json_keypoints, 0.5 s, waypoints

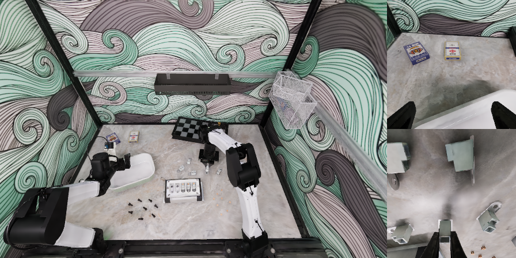R 381 -151 48, -8 1 -100, -15 -99 0, 14. L 392 309 114, 90 1 -43, 4 -100 5, 91. Camera -123 -65 854, 69 -1 -72, 0 -100 1
{"right": {"points": [390.9, -152.9, 167.9, 383.8, -134.6, 48.4, 378.8, -168.0, 48.3]}, "left": {"points": [284.3, 307.1, 165.8, 394.6, 253.4, 116.5, 390.3, 364.0, 111.0]}}

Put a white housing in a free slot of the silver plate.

{"right": {"points": [335.9, -89.3, 254.1, 330.7, -62.5, 136.9, 329.4, -82.3, 134.1]}, "left": {"points": [284.4, 307.1, 165.8, 394.6, 253.4, 116.6, 390.4, 364.0, 111.0]}}
